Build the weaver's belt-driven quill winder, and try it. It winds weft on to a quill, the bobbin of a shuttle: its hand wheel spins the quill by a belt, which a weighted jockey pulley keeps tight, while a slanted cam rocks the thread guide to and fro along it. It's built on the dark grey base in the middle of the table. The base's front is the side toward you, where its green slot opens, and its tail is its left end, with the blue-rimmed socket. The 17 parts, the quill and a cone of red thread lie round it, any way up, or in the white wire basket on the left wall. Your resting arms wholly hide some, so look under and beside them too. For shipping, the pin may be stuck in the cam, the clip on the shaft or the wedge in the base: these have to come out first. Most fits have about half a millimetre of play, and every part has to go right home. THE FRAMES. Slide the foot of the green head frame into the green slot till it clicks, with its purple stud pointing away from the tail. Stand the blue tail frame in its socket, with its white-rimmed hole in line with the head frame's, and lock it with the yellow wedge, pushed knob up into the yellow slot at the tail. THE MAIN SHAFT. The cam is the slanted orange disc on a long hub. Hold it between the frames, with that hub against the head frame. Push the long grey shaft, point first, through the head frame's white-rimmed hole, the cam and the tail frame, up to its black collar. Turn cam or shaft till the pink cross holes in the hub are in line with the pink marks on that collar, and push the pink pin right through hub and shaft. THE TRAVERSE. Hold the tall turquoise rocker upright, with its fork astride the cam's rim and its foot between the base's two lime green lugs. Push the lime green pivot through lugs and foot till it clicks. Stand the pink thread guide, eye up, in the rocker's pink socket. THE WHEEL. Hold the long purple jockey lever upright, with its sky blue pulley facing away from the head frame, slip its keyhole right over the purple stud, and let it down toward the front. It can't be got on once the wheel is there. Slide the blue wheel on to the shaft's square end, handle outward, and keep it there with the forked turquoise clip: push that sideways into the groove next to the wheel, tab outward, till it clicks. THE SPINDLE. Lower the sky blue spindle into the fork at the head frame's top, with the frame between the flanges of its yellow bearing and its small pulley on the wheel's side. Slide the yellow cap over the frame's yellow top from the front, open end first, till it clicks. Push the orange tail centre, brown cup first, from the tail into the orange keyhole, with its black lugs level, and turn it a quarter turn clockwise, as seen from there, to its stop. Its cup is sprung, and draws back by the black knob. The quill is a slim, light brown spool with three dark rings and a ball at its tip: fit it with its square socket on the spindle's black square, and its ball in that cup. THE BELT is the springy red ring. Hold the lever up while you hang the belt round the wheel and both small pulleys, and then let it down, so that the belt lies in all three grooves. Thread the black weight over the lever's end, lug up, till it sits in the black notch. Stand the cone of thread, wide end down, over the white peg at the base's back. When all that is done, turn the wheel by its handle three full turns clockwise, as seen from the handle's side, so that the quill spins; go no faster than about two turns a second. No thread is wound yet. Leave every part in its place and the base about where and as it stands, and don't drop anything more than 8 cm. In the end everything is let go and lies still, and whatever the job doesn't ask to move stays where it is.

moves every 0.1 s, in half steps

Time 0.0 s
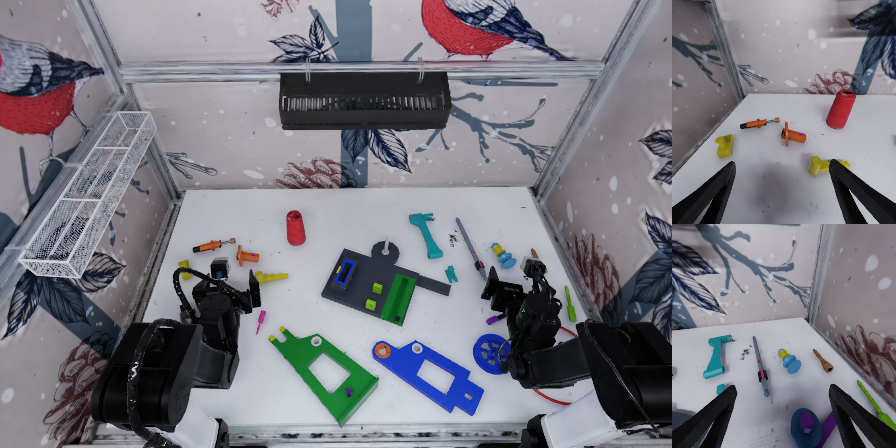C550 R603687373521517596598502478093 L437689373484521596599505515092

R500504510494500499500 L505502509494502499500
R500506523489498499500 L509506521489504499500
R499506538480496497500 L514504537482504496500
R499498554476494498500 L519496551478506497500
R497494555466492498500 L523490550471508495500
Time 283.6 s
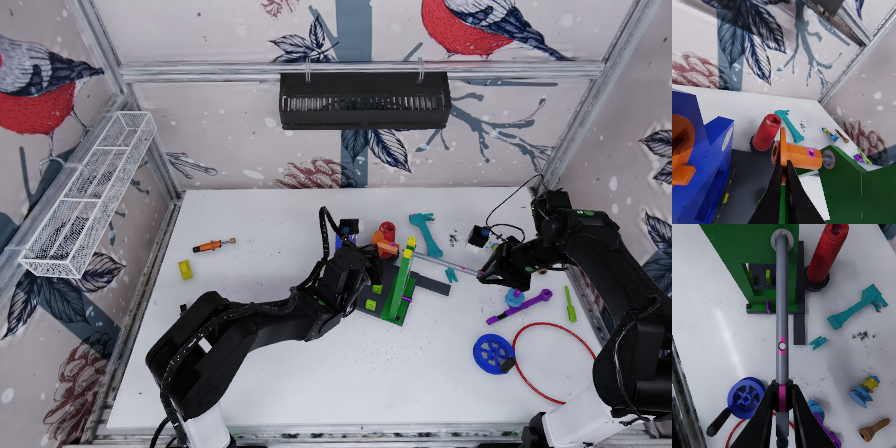C550 R579676364453586519539502592020 L522673381544528585587463467005

L508500504
L504498502
hold
hold
hold
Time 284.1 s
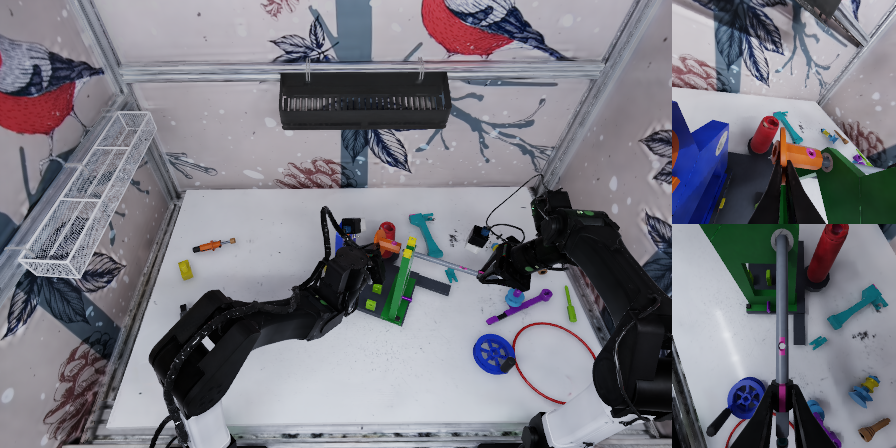C550 R579676364453586519539502592020 L523673381545527585587463466005

hold
L500504500
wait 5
R497500500 L498502501499500498495
R496498498
R493500500 L500502500
R491500502 L502502496
R488502501 L505500496500500500495
R487502503 L503500498501500502495
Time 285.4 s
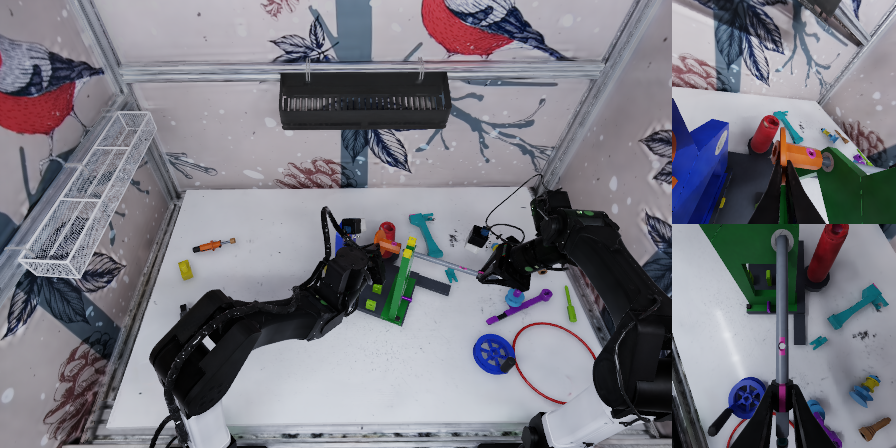C550 R579676364453586519540502592020 L523673381545528585587463466005

R487502503
R487502503 L503498500502502503495
R487502503 L501498502501504502495
R487502503502500499500 L504498502
R487502503 L506500498499502498495
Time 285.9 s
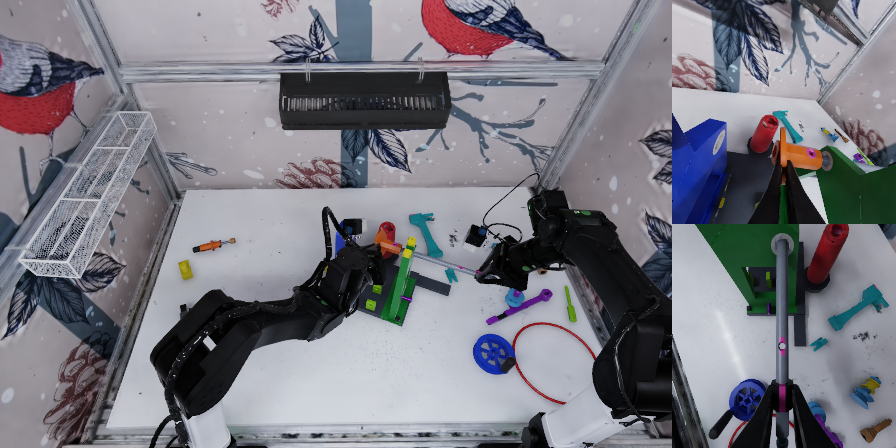C550 R577675364453586519540502592020 L524673381545528585587464466005

R488502504 L511500494
R490502503 L506500495
R491504505 L506500495
R492504503 L503500498
R492504503
R492504503
R492504503
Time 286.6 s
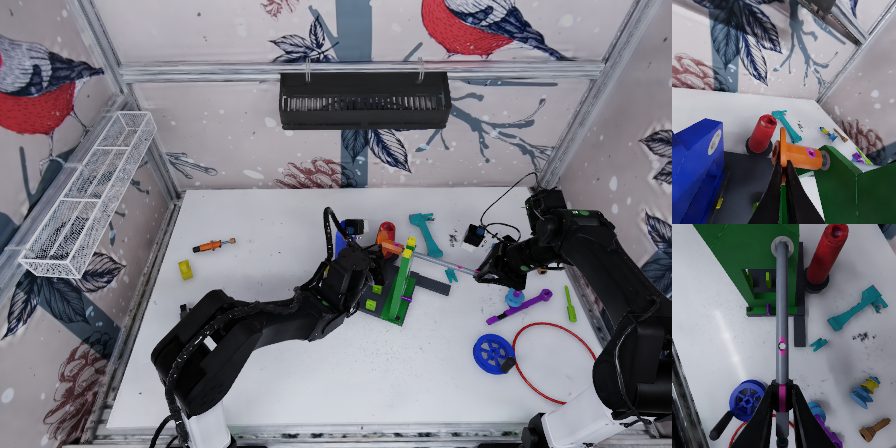C550 R577675364454587519541501591020 L524673380546527585586464465005

R492504503
R496504501
R496504501
R497504500
hold
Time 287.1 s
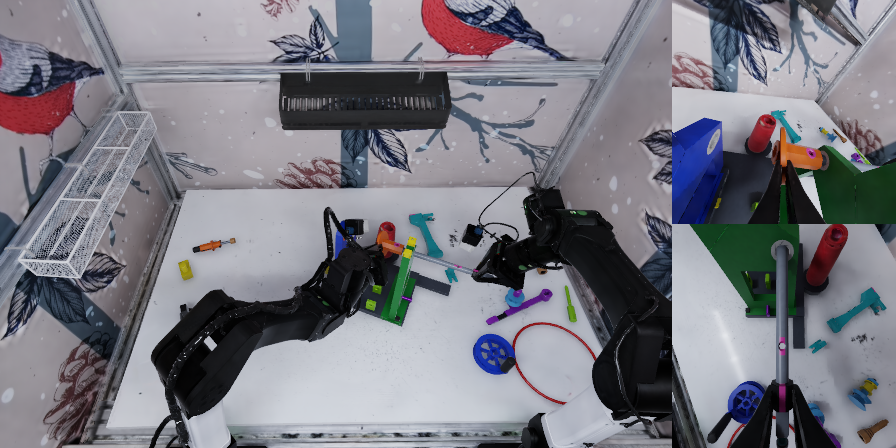C550 R576675365454586520540500592020 L525673380546527585586463465005

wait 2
R497502500 L502502499
R494502499 L503502498500500497495
R493502500 L503502498499498498495
R494502502 L503500498
R494502502 L503500498501496502495
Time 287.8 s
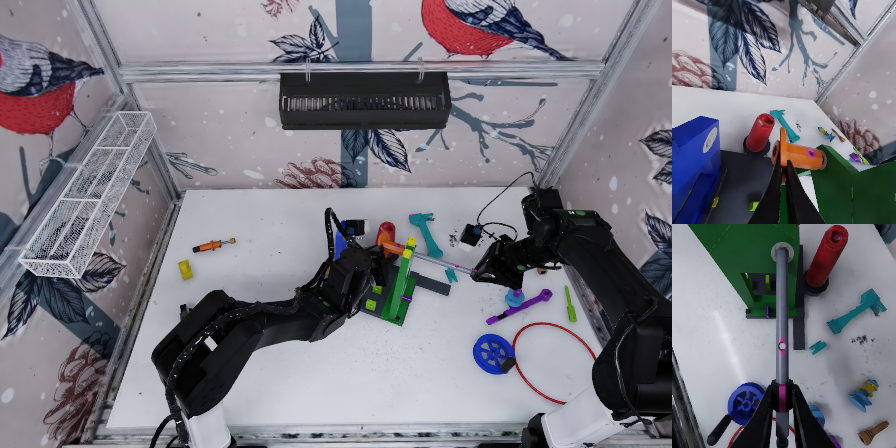C550 R575675365454586520540500592020 L525673380546528584586462465005

R494502502 L503500498502496503495
R492502503 L501500502
R492502503 L498502504501500502495
R492502503 L496502505
R495502504 L496502505
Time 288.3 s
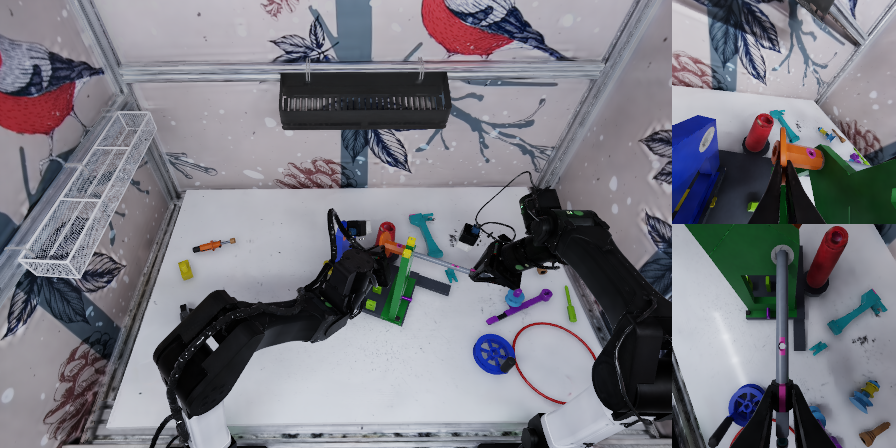C550 R575675365454586520541501591020 L526673379546527585586463466005

R497502502
hold
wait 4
R497500502 L500500500500500500495
R494500502 L502502499500500497495
R492500503 L505502496
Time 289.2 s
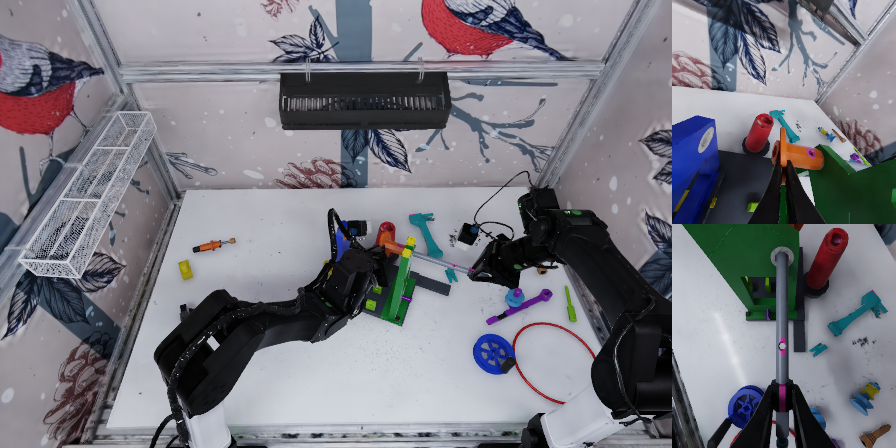C550 R574676365453586520540501591020 L526673380546527585586463466005

R494500502 L508500494500498500495
R492500503 L508500494
R491500505500498500500 L505500496501498502495
R492500503 L502500499
R492498503 L497500502500500500495
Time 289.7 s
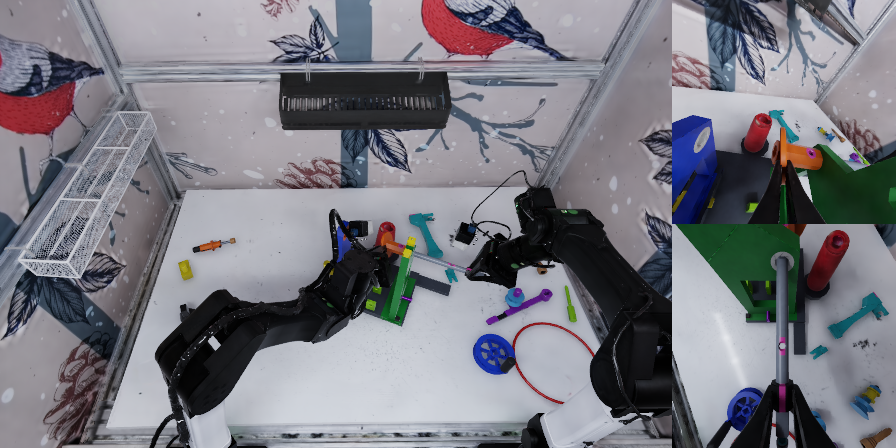C550 R573676366453586520540501592020 L527673379546527585586463465005

R493498500 L497500502
R496498501
hold
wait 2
L500502500500500500514
hold
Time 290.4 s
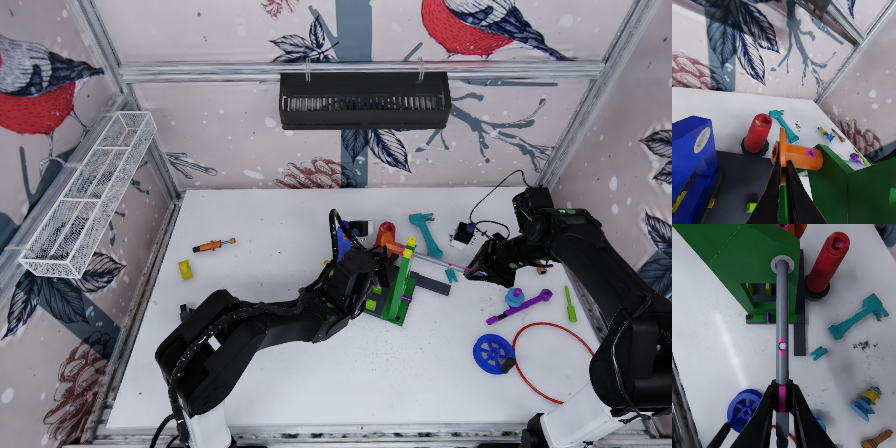C550 R572676366453586519540501592020 L527673379546527585586463465012

hold
L500502500500500500491
L500502500498500501491
L500502500498500501495
hold
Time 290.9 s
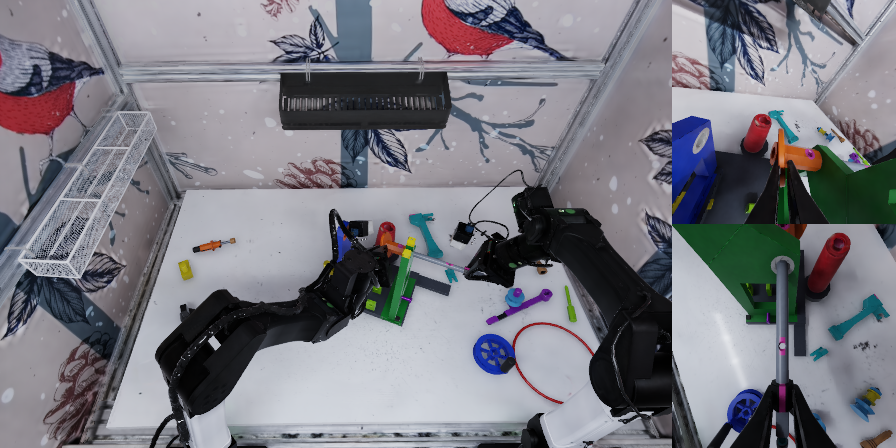C550 R572676366453586519540501592020 L527672379546527585586463465008

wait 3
L499504498
L499504498
L499504498
hold
hold
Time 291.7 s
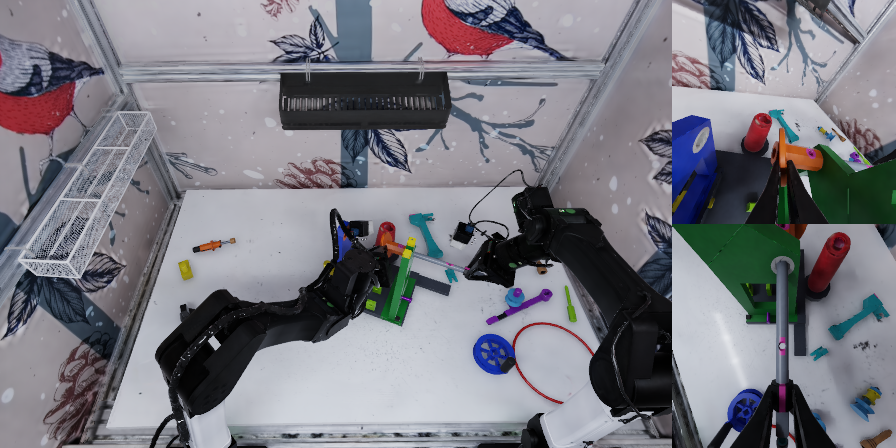C550 R572676366453586519540501592020 L527673379546528584586464465008

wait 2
R490498503
R478498507
R469498512
R458500514
R457500516
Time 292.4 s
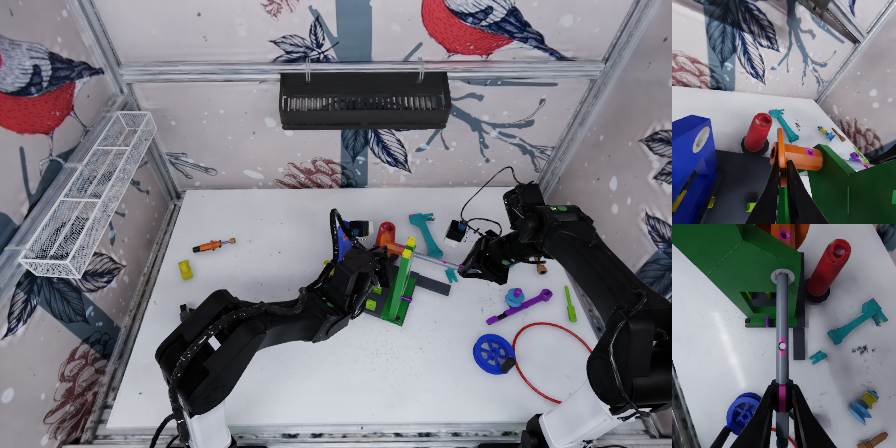C550 R568675368454587519539500592020 L527673379546528584586464465008

R454500515
R454500515
R454500515
R454502515
R455502517
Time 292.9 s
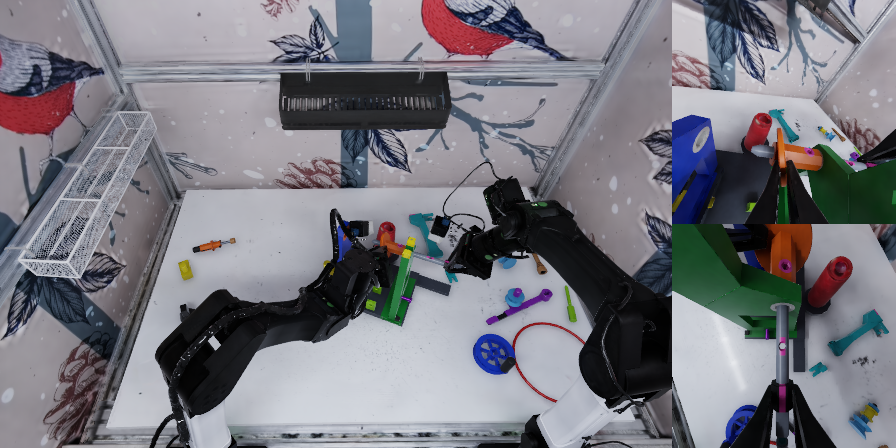C550 R561675371455587519539500592020 L527673379546528584586464465008

R466500511
R469500512
R472500509
R470500510
R472500509
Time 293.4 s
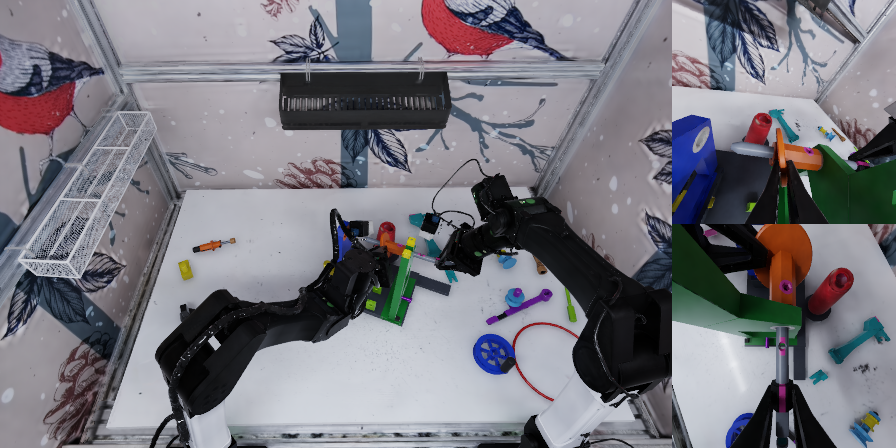C550 R557675372455587519539500592020 L527673379546528584586464465008

R475502509
R473502511
R470502510
R475502509
R480502507
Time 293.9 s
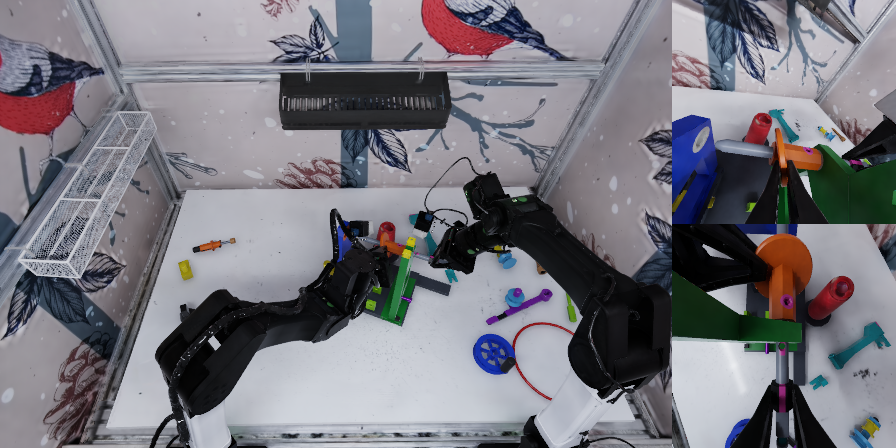C550 R554675374455587519539500592020 L527673379546528584586464465008

R485502504
R488502504
R488502504
R488502504
R491502502
